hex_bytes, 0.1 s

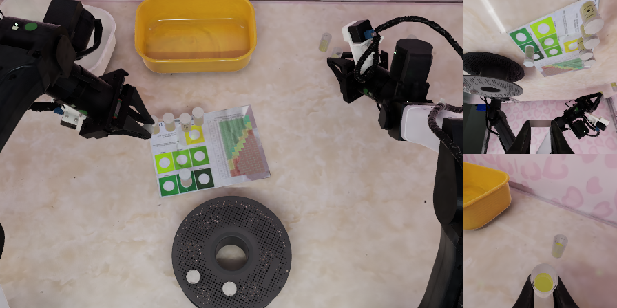R 228 823 547, -51 44 74, 83 1 56, 19. L -125 709 340, 64 77 -10, 17 -1 99, 22. Camera 877, 2 92 38, 100 -2 0

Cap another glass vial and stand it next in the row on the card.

8207577F887980B7CCFFF800800800800800800FFF
